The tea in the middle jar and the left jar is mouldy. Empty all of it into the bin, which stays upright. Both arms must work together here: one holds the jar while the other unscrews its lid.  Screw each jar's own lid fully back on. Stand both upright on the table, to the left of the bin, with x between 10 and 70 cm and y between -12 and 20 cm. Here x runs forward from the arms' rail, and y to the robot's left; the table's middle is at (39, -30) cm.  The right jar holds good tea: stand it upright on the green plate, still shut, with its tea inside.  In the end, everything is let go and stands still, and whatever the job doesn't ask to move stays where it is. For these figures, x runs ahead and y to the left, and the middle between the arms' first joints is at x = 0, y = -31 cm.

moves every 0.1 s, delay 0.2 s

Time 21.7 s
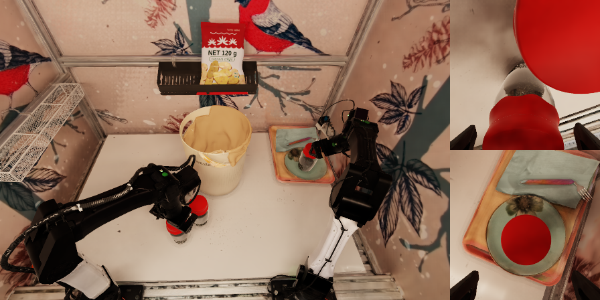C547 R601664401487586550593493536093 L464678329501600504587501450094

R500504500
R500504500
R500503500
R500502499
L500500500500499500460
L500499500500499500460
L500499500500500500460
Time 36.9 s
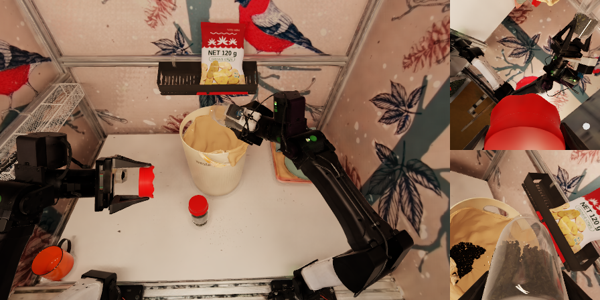C547 R512605378440531574537430560066 L460601319592531525506427568065

R496521500488492474490
R498524497488491474490
R502527491488493479490
R504530488488494481490
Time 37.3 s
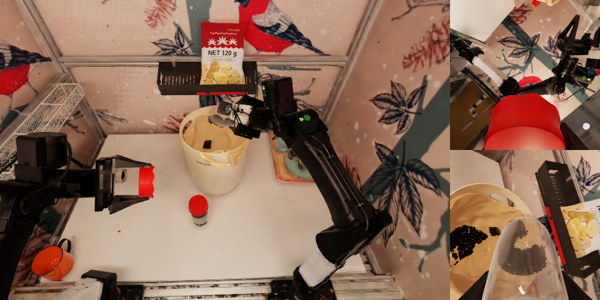C547 R509606381444547569519427565066 L460601319592531525506427568065

R505529486488493482490
R503524488489493483490
R503524489490494485490
R504525488490495486490
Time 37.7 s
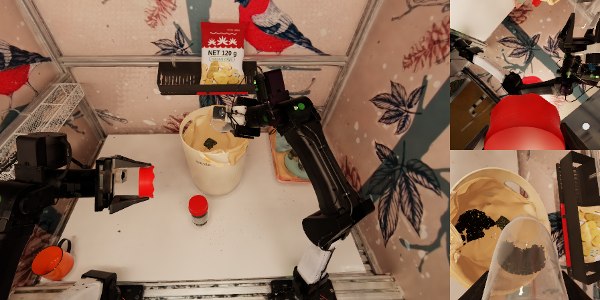C547 R509609380449559563503428570066 L460601319592531525506427568065

R505522488479513503490
R504517491471531519490
R504515492463546532490
R503514492459554539490
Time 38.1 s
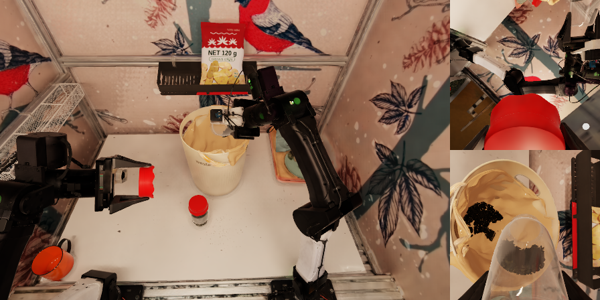C547 R509611380453566559500434575066 L460601319592531525506427568065

R502512493457559542490
R502512494456561544490
R502511495456562545490
R501511495456562545490
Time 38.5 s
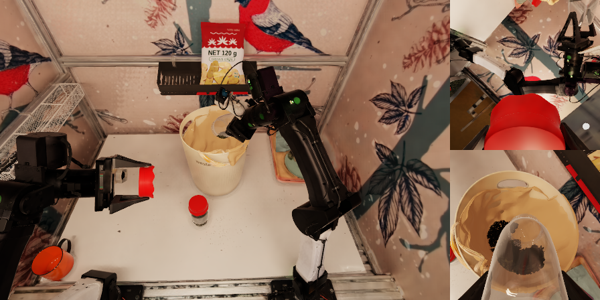C547 R509612379457569558557471577066 L460601319592531525506427568065

R501511495456563545490
R501511496456563546490
R501510496457563546490
R501510496457563546490
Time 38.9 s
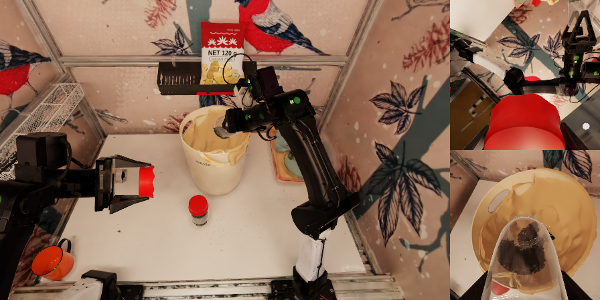C547 R509612379459573555591527531066 L460601319592531525506427568065

R501510496457563545490
R501509496458563545490
R501509496458562545490
R501509496458562546490
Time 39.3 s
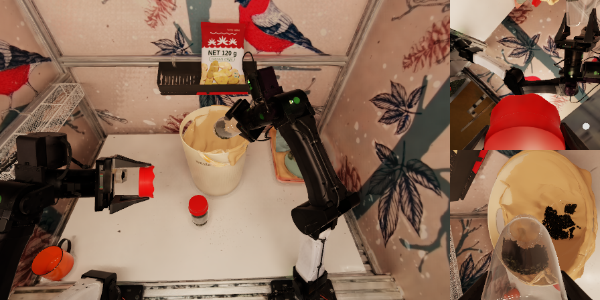C547 R509612379459575552568563462066 L460601319592531525506427568065

R501509496468545533490
R501508496479529520490
R501505496488515510490
R501505496492508505490
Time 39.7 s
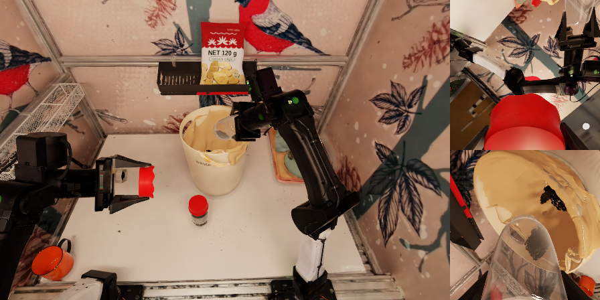C547 R509613379456575549511558420066 L460601319592531525506427568065

R501505496494504502490
R501505495496502501490
R502506496496501499490
R501507496497500499490
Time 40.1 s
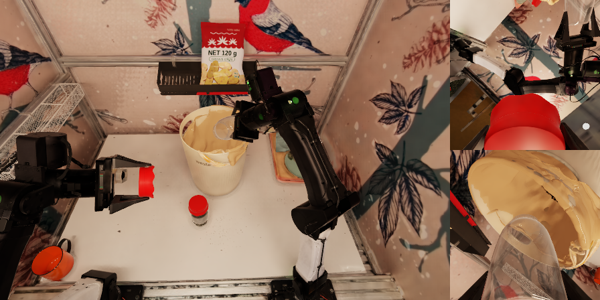C547 R509613379455575549499554416066 L460601319592531525506427568065

R501505496
R501504497
R501501498
R501499498
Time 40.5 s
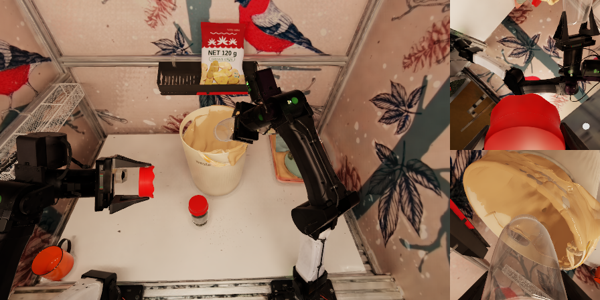C547 R509614379456577547498552414066 L460601319592531525506427568065

R501497498
R501497498
R501497498
R501497498
R501497499
R501498499
hold
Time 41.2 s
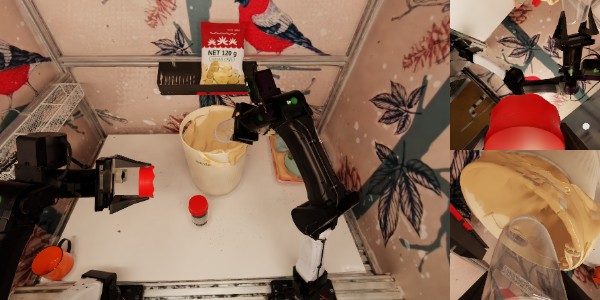C547 R509615379456577547498551414066 L460601319592531525506427568065

hold
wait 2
R500500500510482487490
R500500500520465475490
R500500501529451465490
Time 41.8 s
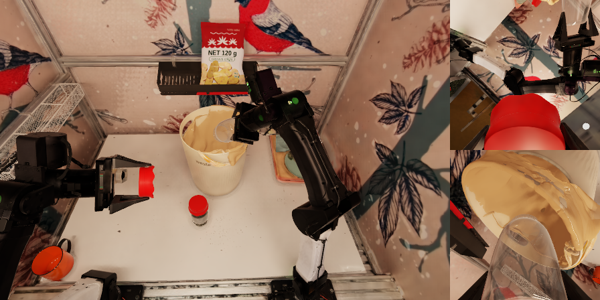C547 R510614378456577547501552415066 L460601319592531525506427568065

R500500502534444460490
R499500503536441457490
R499500503537439456490
R499500503538438455490
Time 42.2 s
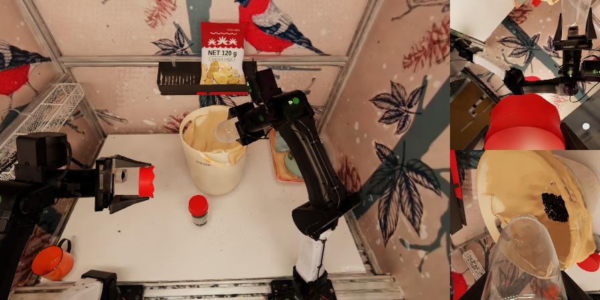C547 R509614378458578548551563442066 L460601319592531525506427568065

R499500503538437455490
R499497504531454468490
R500495505523470481490
R501490506522482492490
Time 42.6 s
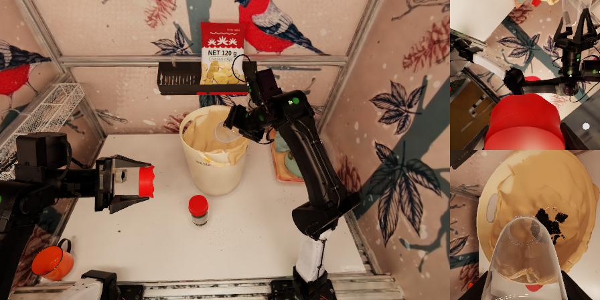C547 R509615377460577550590543506066 L460601319592531525506427568065

R501481509525487500490
R501476508529488505490
R502470511533489507490
R502472509535490508490
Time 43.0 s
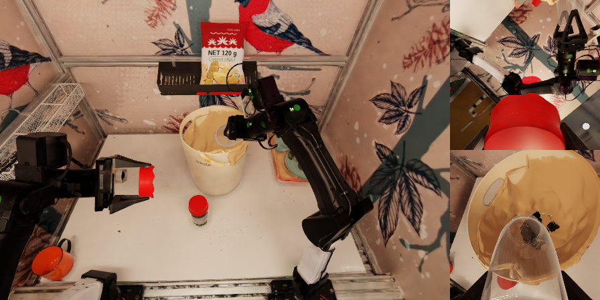C547 R511617375458573553590528532066 L460601319592531525506427568065

R501474508536490507490
R502478504536491507490
R503478501537491506490
R504480496537491505490
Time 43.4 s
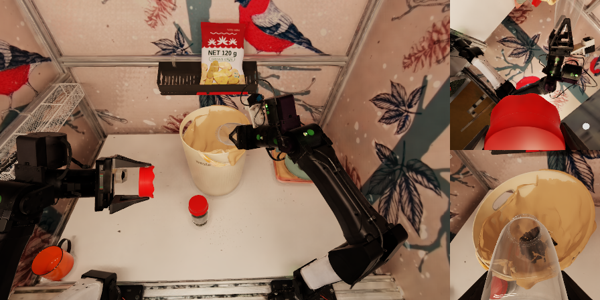C547 R514617372449557565585522547066 L460601319592531525506427568065

R504480493537491505490
R501478494535488505490
R498476497532486504490
R493473497530483504490
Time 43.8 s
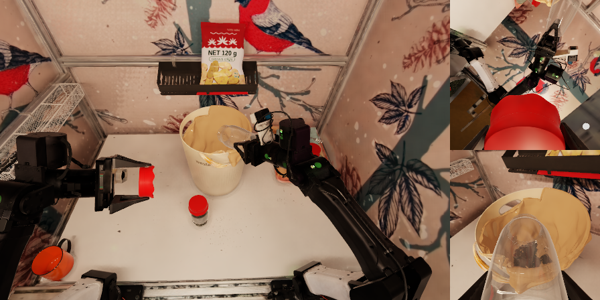C547 R518620367442535573580509559066 L460601319592531525506427568065

R489474495529480504490
R487474487529479504490
R486473482529478504490
R484474474529478504490
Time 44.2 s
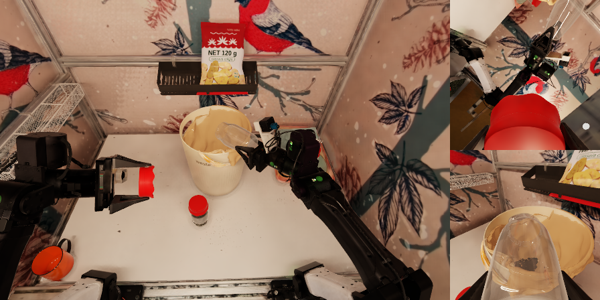C547 R518618365430516570570497571066 L460601319592531525506427568065

R483475469529479504490
R481478463529480504490
R480480459528481504490
R479482456527482504490
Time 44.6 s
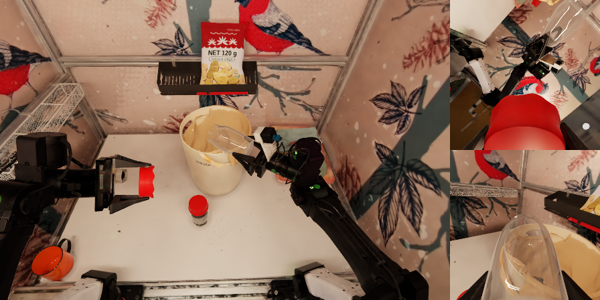C547 R514616358417499556555481581066 L460601319592531525506427568065

R478484454526483504490
R482486463521487504490
R483489465519489504490
R484492465518491505490
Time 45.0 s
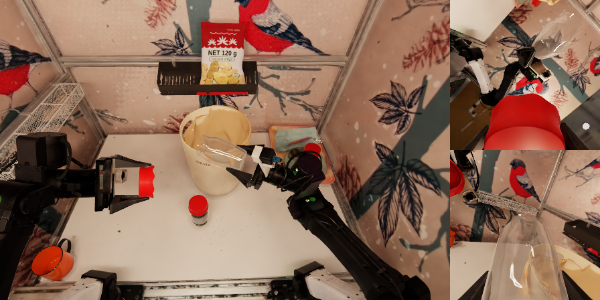C547 R508614345408486538540464584066 L460601319592531525506427568065

R483495464517491504490
R485495467516492504490 L502501500499501500490
R488494474514495505490 L504502500499503500490
R491496479512497504490 L505502500498503500490
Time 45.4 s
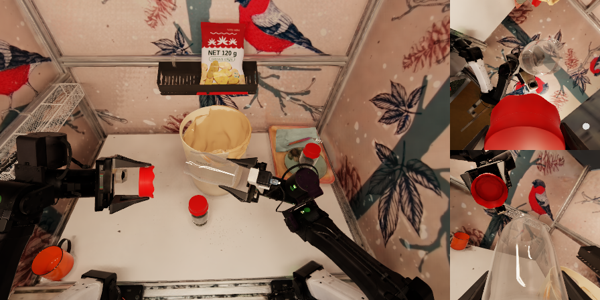C547 R502614332405478522530451582066 L460601319592531525506427568065

R493497485509498504490 L505502501498503500490
R494496490507500504490 L505502502498503500490
R495497494505500503490 L504501502
R496498496504501503490 L505501501499503500490
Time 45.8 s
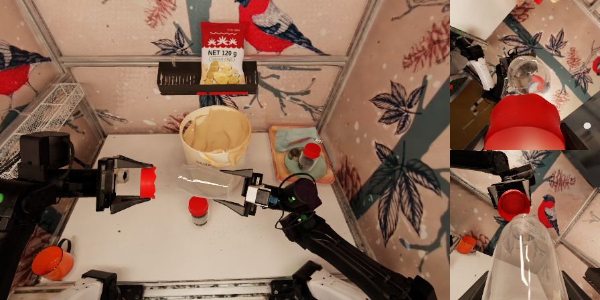C547 R499614323404473511526442577066 L461601318592531523508428569065

R497498498503501502490 L505500500499503500490
R496499497502501502490 L506501500498503500490
R496499497502501502490 L506501501498503500490
R496500497502501502490 L506500501498503500490
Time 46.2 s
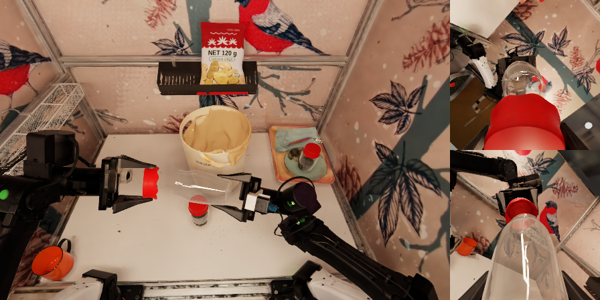C547 R498613320405471508525438575066 L462602318593532520510429569065

R497500501 L504500502
R498500504 L502499501
R499499506499502502490 L501498500
R499499506498502502490 L501498500
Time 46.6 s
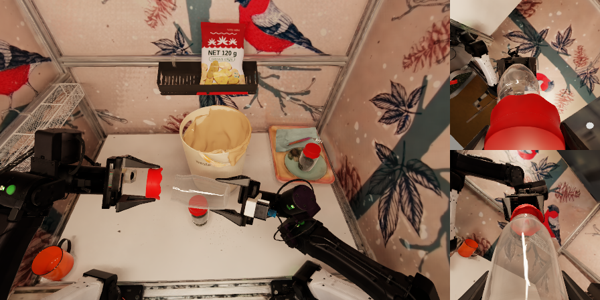C547 R497614317405470505524436573066 L464603319593532516512430571065

R499500506498502501490 L501497500
R498501506497502501490 L500497499
R498501506497502501490 L500497500
R498501505 L500498500
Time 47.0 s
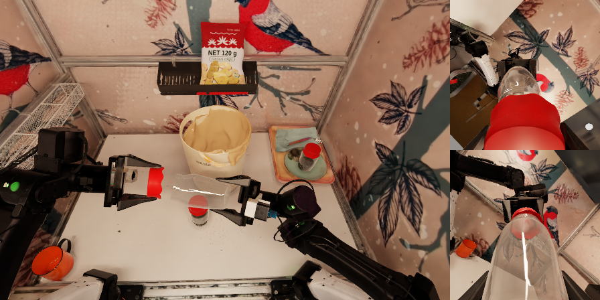C547 R497613317405469506525436572066 L464603320593533516512431572065

R499501503
hold
hold
L503500500499502500490
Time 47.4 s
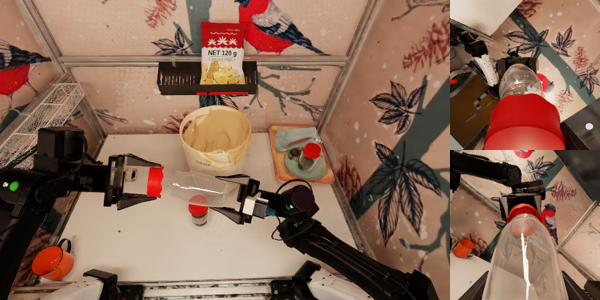C547 R497613319405469508527437573066 L464603320593533516512431571065

L506501501498503500490
L507501501498504501490
L507502501498504501490
L507502501498504501490
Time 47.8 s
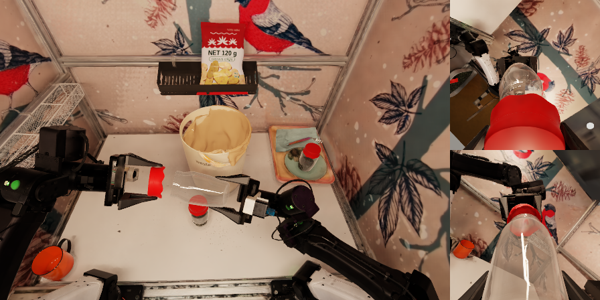C547 R497613319405468508527438573066 L465602320594533514513431571065

L506504500498504501490
L504502498
L501501498
L500501497
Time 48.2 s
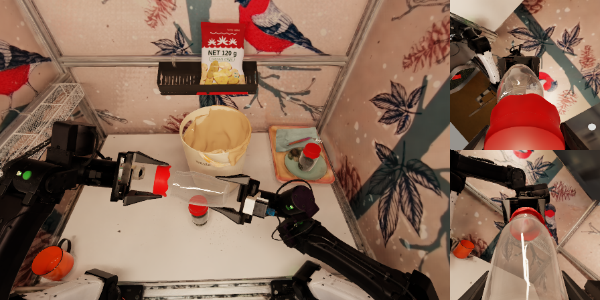C547 R497613319405468508527438573066 L468603321594534509517434573065

L500501498
L500501498
L500501498
L500501498
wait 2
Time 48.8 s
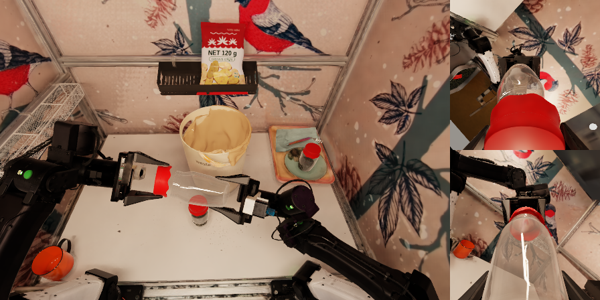C547 R497613319405468508527438573066 L468603321594534509517434573065

L503501499499502500490
L506502499498503500490
L506502499498503500490
L507502500498503500490
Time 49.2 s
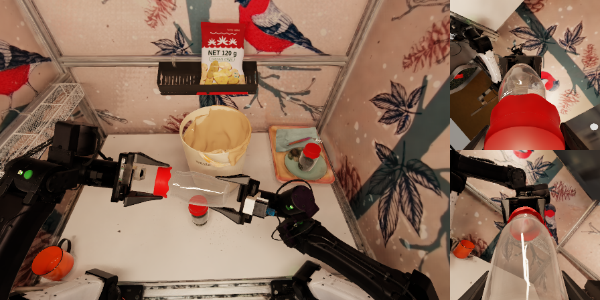C547 R497613319405468508527438573066 L468604320594534507518434573065

L507501501498503500490
L507501501498503500490
L507501502498503500490
L507501502498503500490
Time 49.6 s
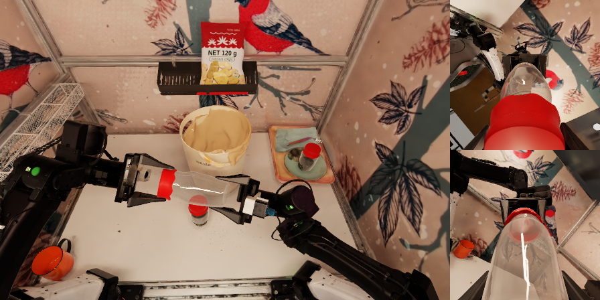C547 R497613319405468508527438573066 L471605320594535503522435573065

L507500501499503500490
L504500501
L502500501
hold
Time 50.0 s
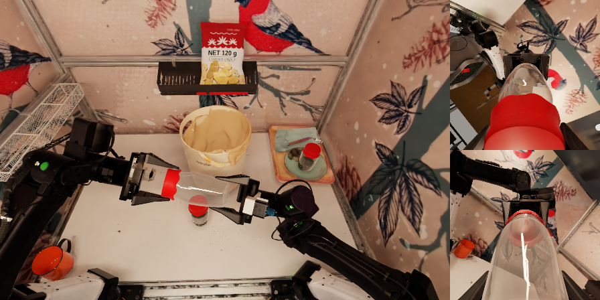C547 R497614319405469508527438574066 L473605320594535499525437574065

hold
L504500501
L506501500
L509502501501498499490
L509504502501497499490
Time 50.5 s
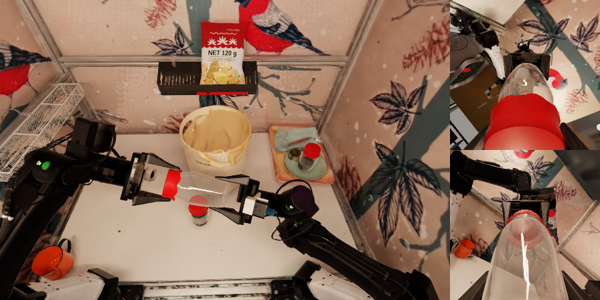C547 R497613319405468508527438573066 L474605320594535498526437573065

L506503503501496500490
L506502503500496500490
L508503503500497500490
L506503503
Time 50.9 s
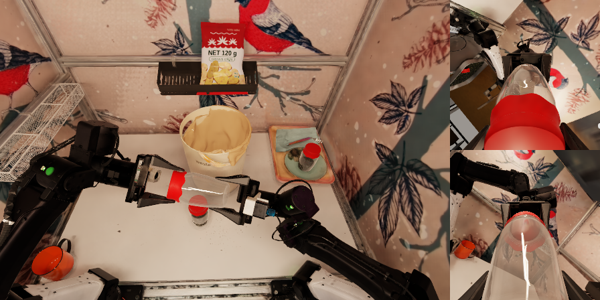C547 R497613318405468507527437573066 L476606319594535499525436572065

L505503502
R500501502 L505504504
R499501502 L505504504517505499490
R499502502 L505504504535510498490
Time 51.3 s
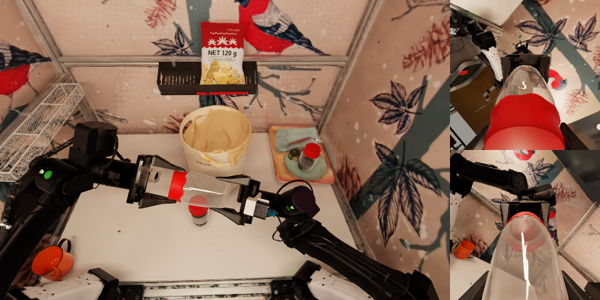C547 R497613318406468507527437573066 L476606319594535501524435572065

R499501502 L505504503550515497490
R499501502 L505504504559517496490
R499501502 L504504504563519496490
R499501502 L504504504566520496490
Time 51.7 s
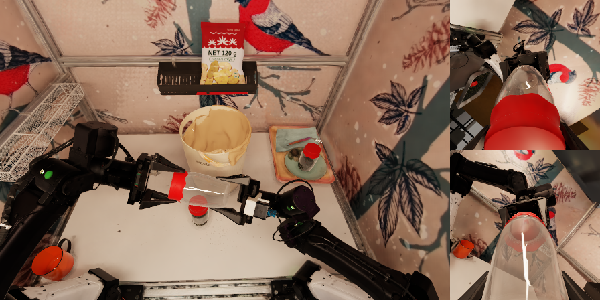C547 R497613318406468507527437572066 L477605319594534502528418549065

R498501501 L504503504567520496490
R498502501 L504503503567520496490
R498501501 L504503503555517497490
R498501501 L504503503544514497490
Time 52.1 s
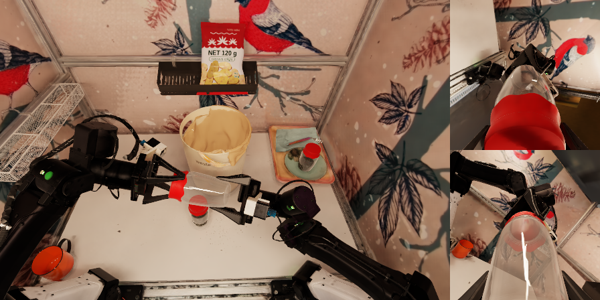C547 R497613318406468508528436572066 L477604320595530504530405489065

R498502501 L504503503534511498490
L504503503529509498490
L504503503525508498490
L504503503522507498490
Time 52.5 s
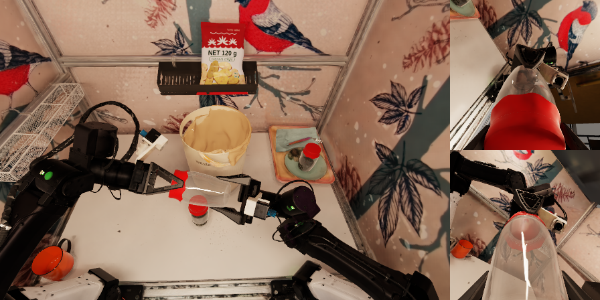C547 R498613318406468508528436572066 L477604319596528503525418448065

L504503503520507498490
L504503503519506499490
R499500500497499499490 L504503503521507498490
R499500499496498500490 L504503503524508498490
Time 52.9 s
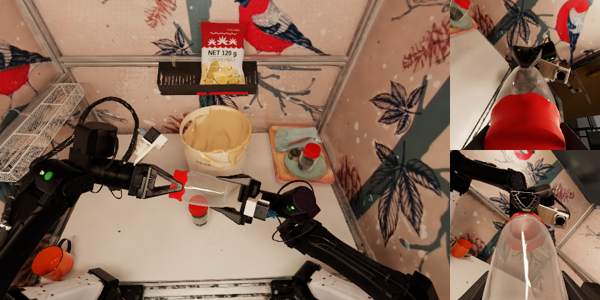C547 R498613318406467508528435570066 L477604319596527503522427435065

R499500500494498500490 L500500500500500500490
R499501500492497500490 L500500500500500500490
R499500500492498500490
R499499500494498500490
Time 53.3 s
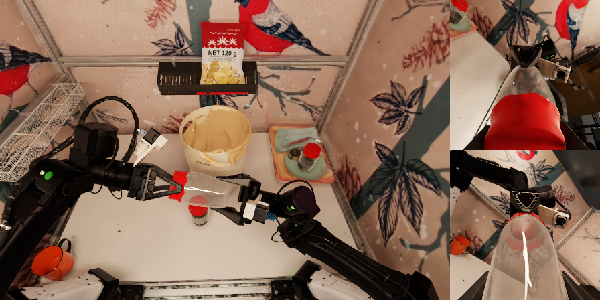C547 R497613318406468507528432568066 L477604319596527502521429432065

R499500501495499500490 L501499501504501499490
R499500501496499500490 L501499501505501499490
R500499501497499500490 L501499501505501499490
R500498501497500500517 L501499501505501499490
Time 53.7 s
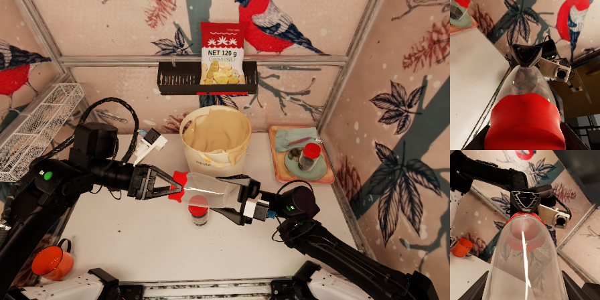C547 R497613318405468507527435571066 L477604318596528502523427435065

R500498500498500500516 L501499501506501499490
R500498501499500500515 L501499501506502499490
R502497500505501501500 L500499502
R503494498508502502500
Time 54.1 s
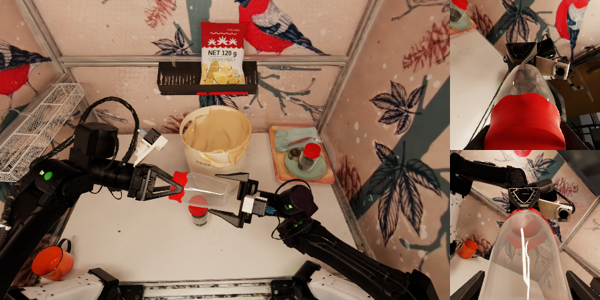C547 R496615319405470508525441577080 L477604318596527502521430432065

R503494498509501502500
R515496496508501502512
R528499494506500502512
R537504491503499501507 L498503502500498501490
